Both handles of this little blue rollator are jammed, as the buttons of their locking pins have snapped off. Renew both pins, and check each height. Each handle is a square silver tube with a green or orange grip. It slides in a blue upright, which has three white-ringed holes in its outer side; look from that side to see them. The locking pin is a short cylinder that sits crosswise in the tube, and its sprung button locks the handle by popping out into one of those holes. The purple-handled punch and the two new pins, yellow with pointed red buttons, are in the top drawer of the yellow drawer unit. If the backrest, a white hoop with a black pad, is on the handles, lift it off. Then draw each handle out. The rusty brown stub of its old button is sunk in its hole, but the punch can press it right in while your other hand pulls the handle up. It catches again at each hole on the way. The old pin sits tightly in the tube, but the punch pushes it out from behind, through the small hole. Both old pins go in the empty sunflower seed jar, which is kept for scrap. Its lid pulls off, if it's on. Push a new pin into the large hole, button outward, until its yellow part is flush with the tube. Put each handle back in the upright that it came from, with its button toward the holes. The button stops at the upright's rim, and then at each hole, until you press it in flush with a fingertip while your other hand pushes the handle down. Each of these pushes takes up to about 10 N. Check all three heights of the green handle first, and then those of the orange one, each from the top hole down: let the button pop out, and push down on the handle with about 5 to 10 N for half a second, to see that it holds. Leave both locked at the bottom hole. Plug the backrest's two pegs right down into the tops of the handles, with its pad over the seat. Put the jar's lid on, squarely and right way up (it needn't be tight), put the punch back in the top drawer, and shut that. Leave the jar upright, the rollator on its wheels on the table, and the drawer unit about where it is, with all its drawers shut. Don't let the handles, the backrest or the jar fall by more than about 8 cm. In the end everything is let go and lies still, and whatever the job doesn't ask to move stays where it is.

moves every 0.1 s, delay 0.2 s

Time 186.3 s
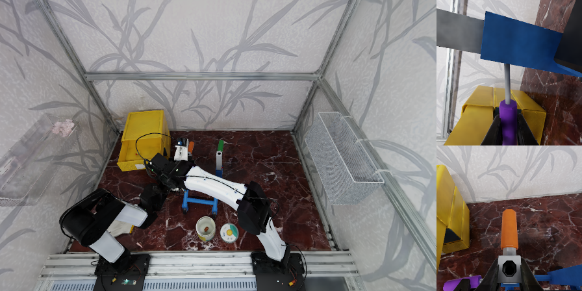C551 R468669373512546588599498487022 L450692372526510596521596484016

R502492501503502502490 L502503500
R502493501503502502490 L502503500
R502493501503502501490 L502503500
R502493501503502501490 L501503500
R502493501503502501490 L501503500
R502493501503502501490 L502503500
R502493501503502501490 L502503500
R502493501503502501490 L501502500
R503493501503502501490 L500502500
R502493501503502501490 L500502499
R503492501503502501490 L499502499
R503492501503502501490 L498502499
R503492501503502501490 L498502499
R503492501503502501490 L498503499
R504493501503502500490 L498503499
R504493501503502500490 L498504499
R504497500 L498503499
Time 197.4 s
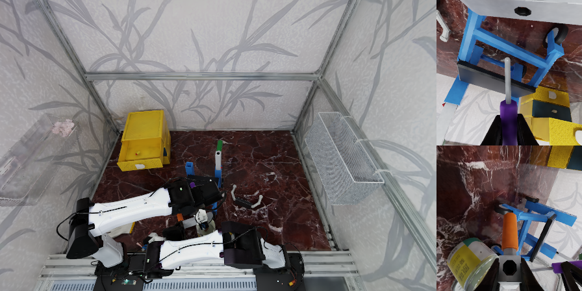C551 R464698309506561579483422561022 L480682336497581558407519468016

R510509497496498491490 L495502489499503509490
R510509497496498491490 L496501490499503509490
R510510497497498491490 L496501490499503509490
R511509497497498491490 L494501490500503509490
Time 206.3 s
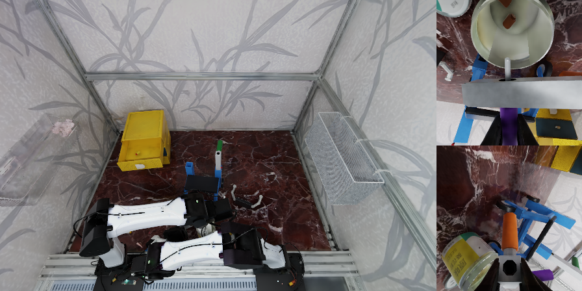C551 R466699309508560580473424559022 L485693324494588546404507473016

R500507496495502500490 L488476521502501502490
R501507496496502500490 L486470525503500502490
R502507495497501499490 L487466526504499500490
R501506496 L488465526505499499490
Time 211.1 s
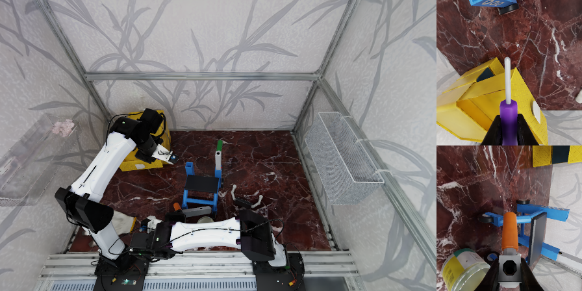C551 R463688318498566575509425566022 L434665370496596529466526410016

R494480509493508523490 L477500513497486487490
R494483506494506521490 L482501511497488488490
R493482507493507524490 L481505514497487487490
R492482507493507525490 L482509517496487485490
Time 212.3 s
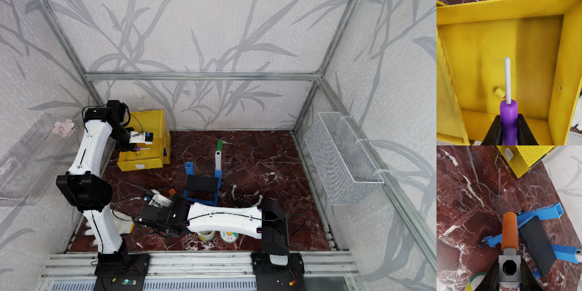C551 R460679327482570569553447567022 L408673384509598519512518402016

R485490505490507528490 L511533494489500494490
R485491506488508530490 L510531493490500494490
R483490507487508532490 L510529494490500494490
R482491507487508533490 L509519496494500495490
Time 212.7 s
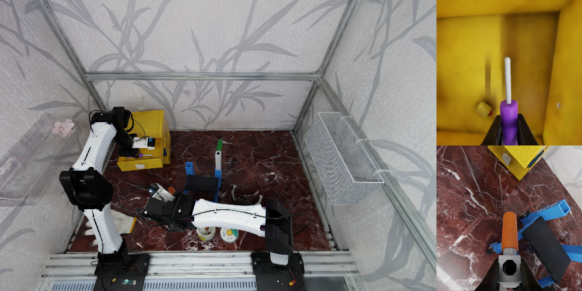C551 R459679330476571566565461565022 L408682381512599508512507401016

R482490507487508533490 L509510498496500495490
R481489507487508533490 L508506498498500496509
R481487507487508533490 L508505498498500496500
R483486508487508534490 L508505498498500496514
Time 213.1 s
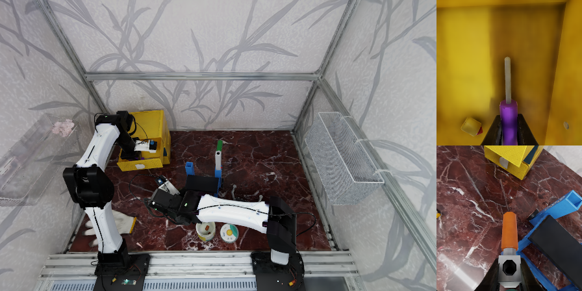C551 R458682333469573561578483560022 L409687381512599503512502401016

R484484509488507534490 L508505498498500496513
R485481510488507534490 L507498500500500496508
R485478511489507534490 L505490502503500498500
R485475512489507535490 L503483505506499499500
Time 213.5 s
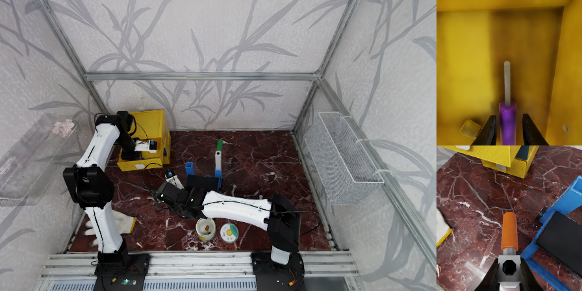C551 R458685337461572557586506551022 L409687380514599503512501401028

R487473513490507535490 L502477507508499500500
R488470515491507536490 L500478510509491499500
R488468516492507536490 L498481512509483498500
R488464517493506536490 L497484511508477497500
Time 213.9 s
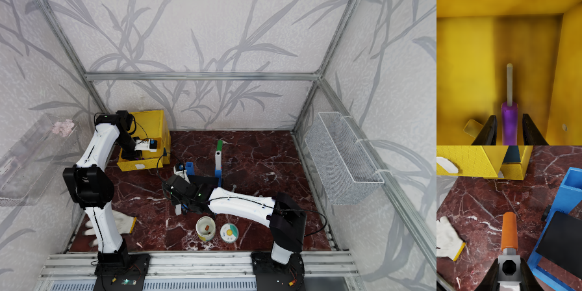C551 R458685343453569555587529539022 L410686381515599505514503401028

R488461518493505536490 L496485511508474497500
R489459518494504537490 L494485510508473496500
R489457519495504538490 L492486511508473496500
R488456518496503538490 L491486512508472496500
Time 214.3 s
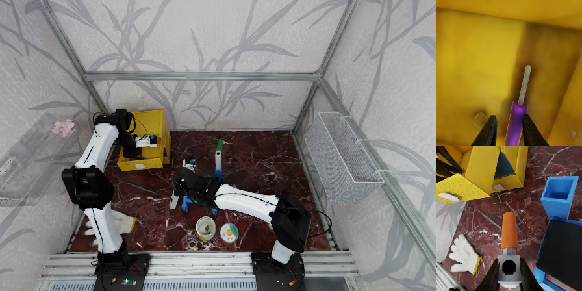C551 R460683349444562555582551525022 L410685384515598511533505406028

R487454518496502538490 L491487513508472496500
R486452518497500538490 L491487513508472495500
R486452518497499538490 L490487513508472495500
R486455518497498538490 L490487514509472495500
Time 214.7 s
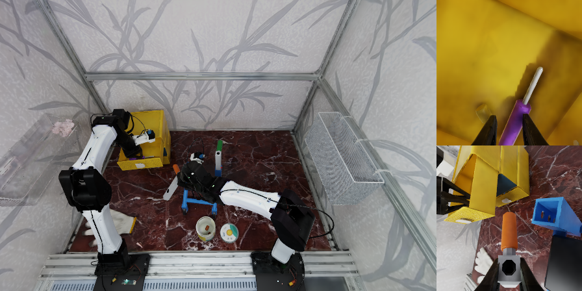C551 R460680357436552557569571513022 L408685386515597517556506417028

R485460517497496537490 L489486514509472495500
R484466515497494536490 L489486513509473495500
R485470513497493534490 L489486512509475495500
R486471506499492528490 L490486510508481496500
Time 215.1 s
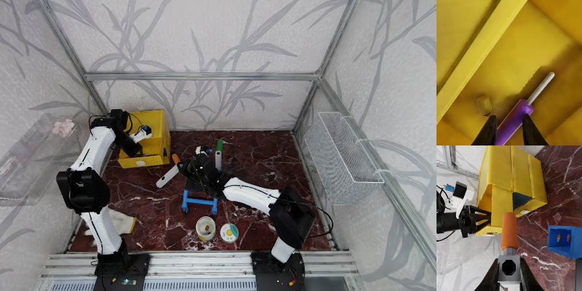C551 R459674365427536558547588504022 L407685388515596524575504434028

R489472503501492523490 L491486508507487498500
R491474500502493519490 L493486507506493500500
R493479501503493516490 L494487505506496501500
R495484501502494513490 L494487504506498502500
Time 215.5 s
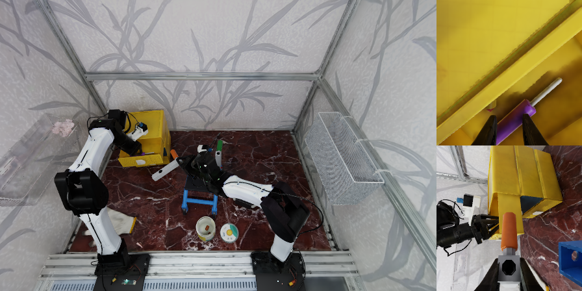C551 R458673370422526556530595498022 L405685390515595529586502448028

R495486501502494512490 L495487503505498502500
R496486501503494512490 L495488502505499502500
R495485499504494511490 L496490501504499502500
R495484497504495510490 L497494501
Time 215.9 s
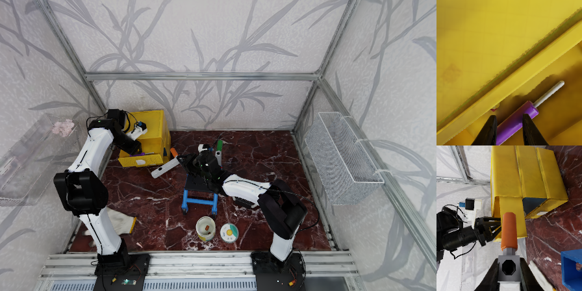C551 R458674372420523556525597495022 L405683391514594531587503450028

R495482495505495509490 L498499500
R495481494505494509490 L499503500
R495481494505494508490 L500503499
R495482494505494508490 L500502500
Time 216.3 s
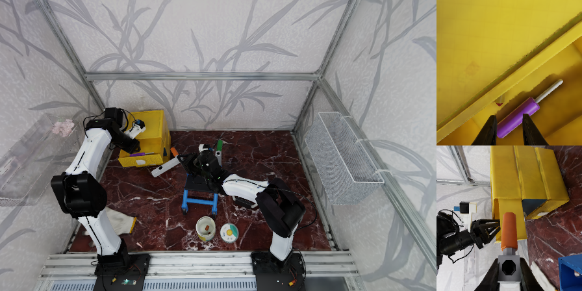C551 R458674373420522556522597494022 L404681391513593535587506451028

R496483495505496507490 L500502500
R497484497505497506490 L501502500
R498486499504498505490 L501502500
R499488500503499504490 L501502500
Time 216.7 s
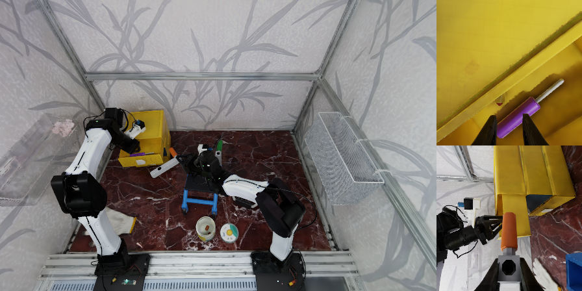C551 R457673372417518553519598496022 L404681391513593535587506451028

R500493501 L501502500
R501497501 L500502500
L501502500
hold
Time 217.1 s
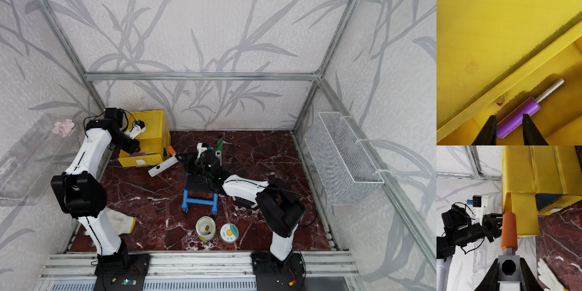C551 R456670372416513552515599499022 L404681391513593535587506451028

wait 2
R502500496500501499504 L501502492
R502500491 L502501485
R503499487 L503499480
R503493484 L503489481503500500500
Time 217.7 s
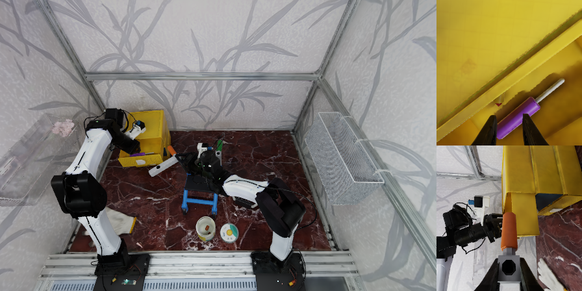C551 R457671372416514552515599499022 L404683390513594533587505451028

R501487487 L503486482504500500500
R499485491503500502500 L503488483504500500500
R500486496502501502500 L504492482
R500489498 L504493481
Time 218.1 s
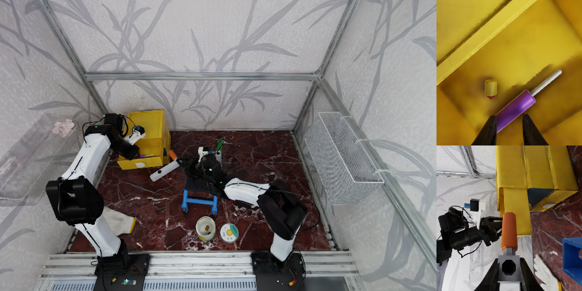C551 R458673368416516551517598497022 L404683383513594532587505451028

R500489497 L504493483
R500489497 L504494485
R500490497 L503494491
R500494498 L502494495
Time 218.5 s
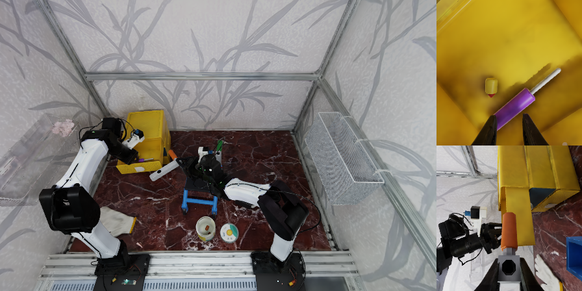C551 R457672368416515552517599498022 L405683378513594532587505451028

L499495505501500502500
L498495513500499503500
L497495519500499504500
L497496521500499504500
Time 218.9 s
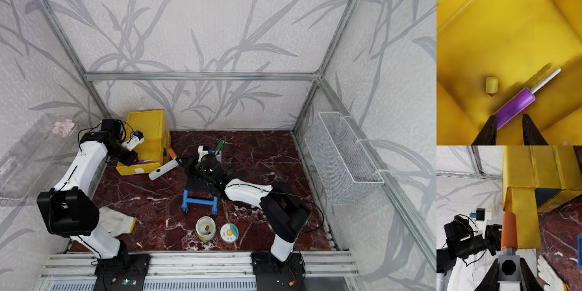C551 R458670367416513553515599499022 L405682376512594533587506451028

L498498516499499503500
L500498512
L501496511
L502496510
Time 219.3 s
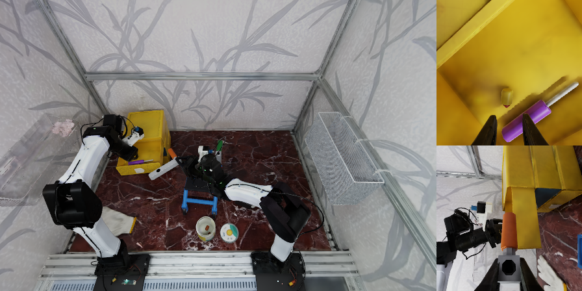C551 R458670367416513553515599499022 L403682382509594532588508452028

L503496510501500501500
L503497511
L503497510
L503497508
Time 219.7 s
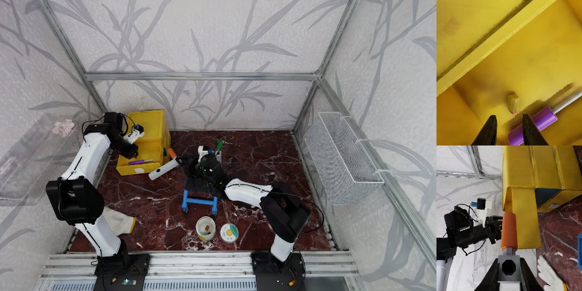C551 R458670367416513553515599499022 L402682385508594532588509453028

L503497505
L503497503
L503497503
L503497503
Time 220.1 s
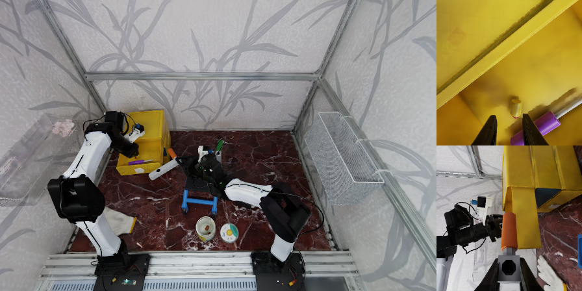C551 R458670367416513553515599499022 L402682386507594533588509453029

L503497503
L502499502
hold
hold
hold
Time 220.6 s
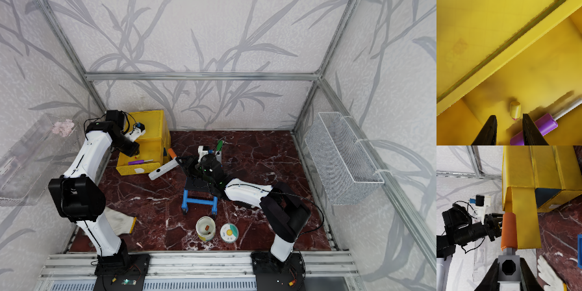C551 R458670367416513553515599499022 L403681387507594533588510453029

hold
L500504498499500501500
L500508496497499502500
L500513495496499503500
L500517493495499503500
L499518492494499503500
L498518493494499502500
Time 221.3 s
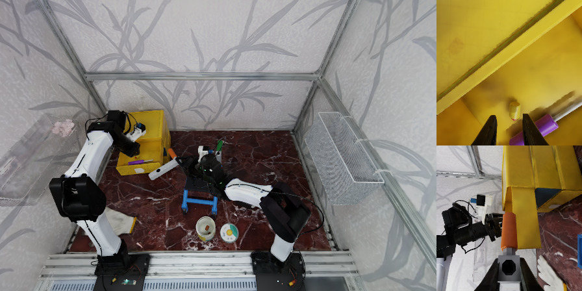C551 R458670367416514553515599499022 L403682387505595532588511453029

L498517494495499502500
L498517493494499502500
L499514493495500501500
L499510495497500501500
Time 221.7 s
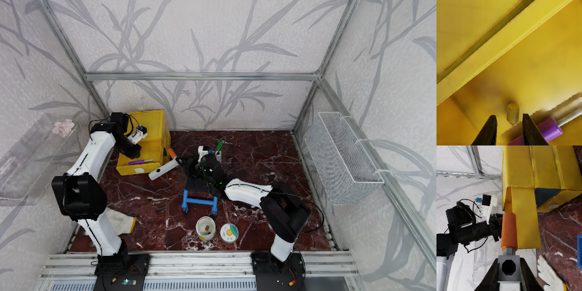C551 R458670367416514553515599499022 L403686386503596528588511453029

L499507495497500500494
L500507495498500500494
L500506495
L500506495
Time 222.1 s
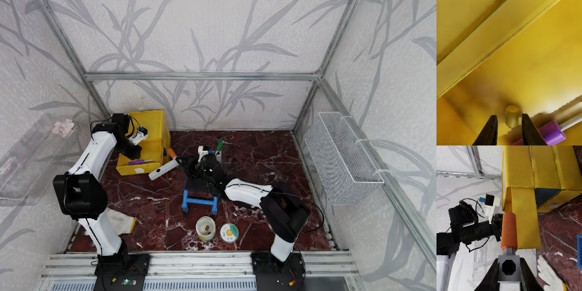C551 R458670367416514553515599499022 L403687386502596527588511453025

L500504497
hold
L500500499500500500494
L500500499500500500494
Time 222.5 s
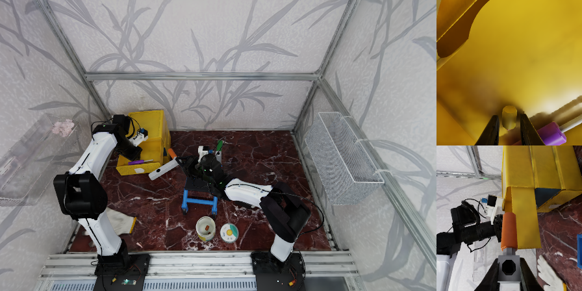C551 R458670367416514553515599499022 L403689385503597525588510453024

L500500499500500500490
L499500499500500500493
hold
hold
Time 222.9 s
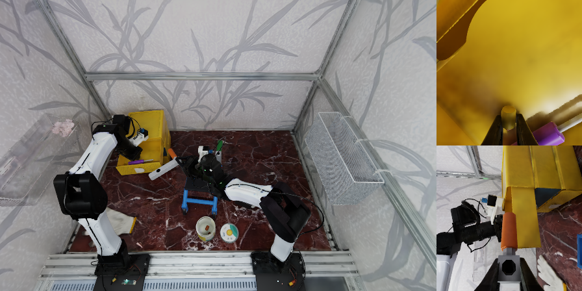C551 R458670367416514553515599499022 L403689385503597525588509453015

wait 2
L500500499499500500495
L501500499500500500504
L503489502503501498500
L504479505507501496500
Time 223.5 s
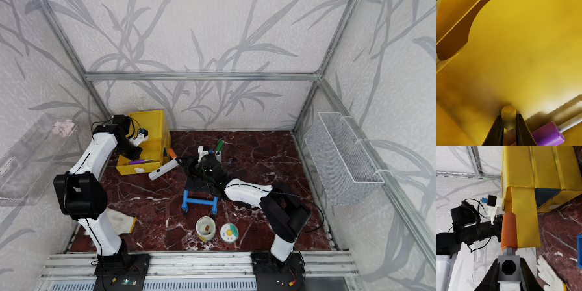C551 R458670367416514553515599499022 L403689385503597525588510453014

L506465509512502494500
L508451513517503492500
L511450508516508500500
L511456502513513508500
L512465495509516514500
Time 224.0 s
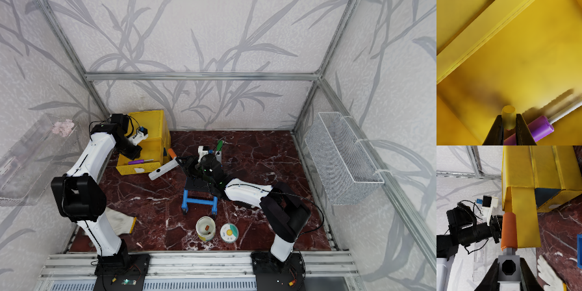C551 R458670367416514553515599499022 L405684385506595530587509452014

L513472491507518518500
L512475489506518519500
L509476488505518520500
L507478486504518521500
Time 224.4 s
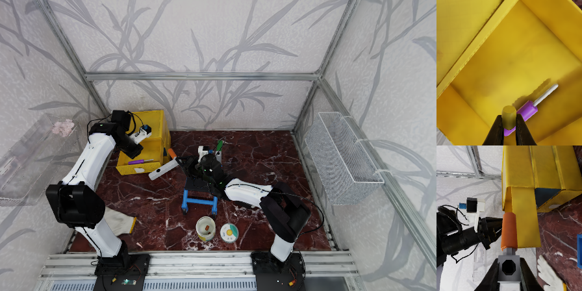C551 R458670367416514553515599499022 L409676383501593536577522441014

L506480486503518521500
L506482486503517521500
L505481486503517521500
L505480486503517521500
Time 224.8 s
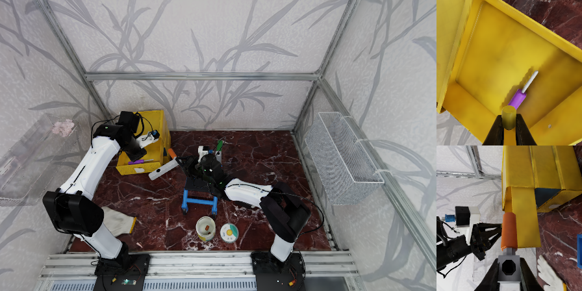C551 R458670367416514553515599499022 L413672378490592538559536428014

L505480486503517521500
L505480487503517521500
L504481487502517521500
L504481487502517521500
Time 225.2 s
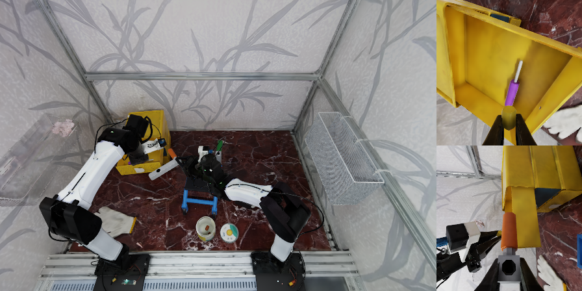C551 R458670367416514553515599499022 L417668373480589541536545419014

L503481487502516521500
L504482486502516521500
L504482487502516521500
L503482487502516521500
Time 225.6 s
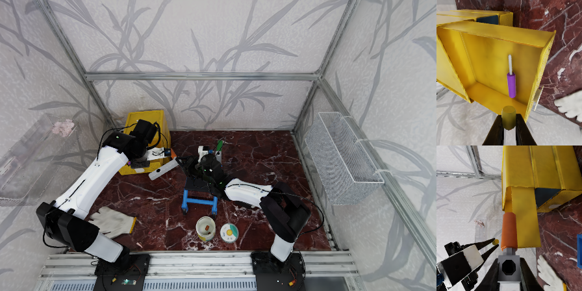C551 R458670367416514553515599499022 L421665368471585545511549414014

L503483488502516522500
L504484489502516522500
L505485490501515522500
L505486492501515522500
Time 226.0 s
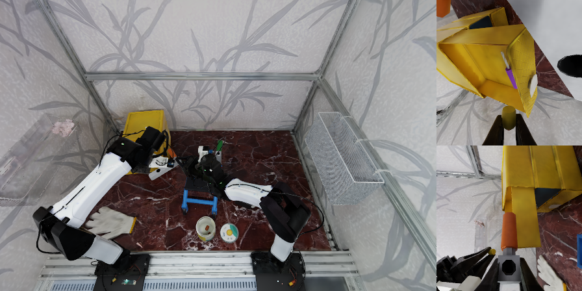C551 R458670367416514553515599499022 L424663363463578550485548414014

L505487492501515522500
L506488492501515522500
L507488492502514522500
L509489494502514522500
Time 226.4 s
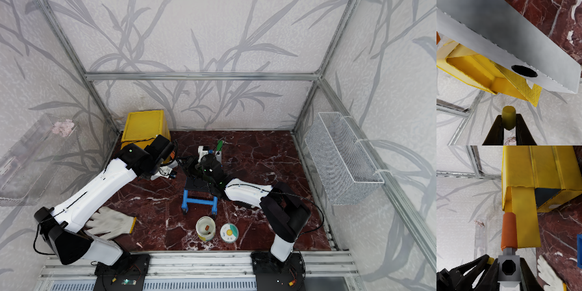C551 R458670367416514553515599499022 L428662359457571555460540417014

L509491494502514522500
L509491495502513521500
L509492496502512519500
L507491498503510516500
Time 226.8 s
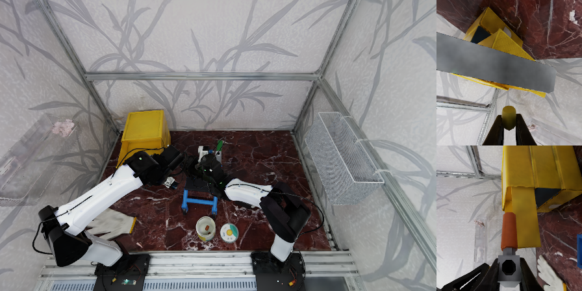C551 R458670367416514553515599499022 L432662356453563562440528425014

L506492499503507513500
L505492500503506511500
L506492500503506510500
L507495500503506510500
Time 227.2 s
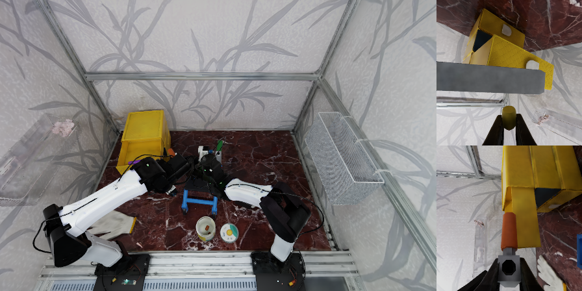C551 R458670367416514553515599499022 L435662355451557566429518432014

L508496500503506509500
L506495501503504507500
L503493503503502504500
L501493503503500503500
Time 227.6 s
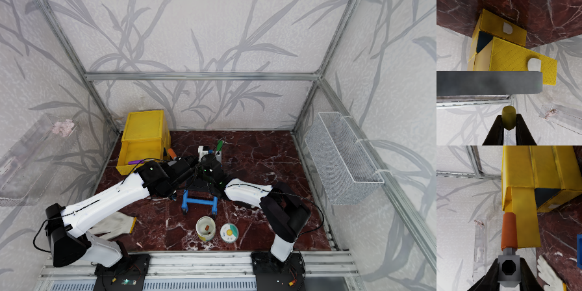C551 R458670367416514553515599499022 L437663353451553569423512437014

L501494503503500502500
L501494503503500502500
L501494503503500502500
L501495503
